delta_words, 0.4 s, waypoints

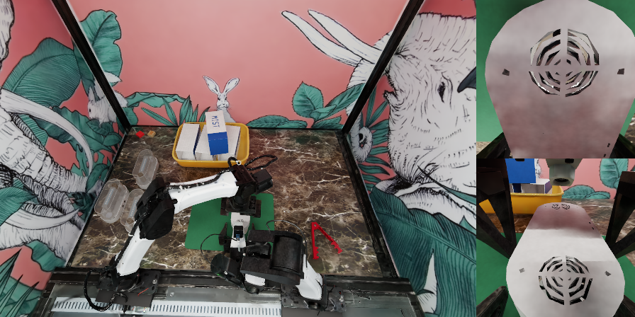R 3 834 311, 4 17 99, 100 0 -4, 95. L 9 799 347, 0 100 0, 100 0 -7, 94. Camera 878, 0 80 60, 100 0 0

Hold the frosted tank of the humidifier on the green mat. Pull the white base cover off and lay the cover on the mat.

R right 2 down 2 away 1 tipaway 0 open 1 L right 0 tipaway 0 open 1
